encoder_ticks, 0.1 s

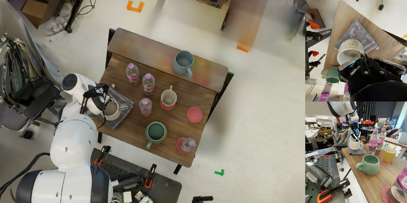R joints 12 34 13 -113 -39 144 116, 573 228 112, 14 -20 -97, 87 50 2, 8. Camera 391 -90 1264, 22 10 -97, 40 -91 0
2189,2440,2192,767,1608,3683,3362,8

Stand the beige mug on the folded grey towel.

2208,2474,2176,814,1586,3697,3386,0
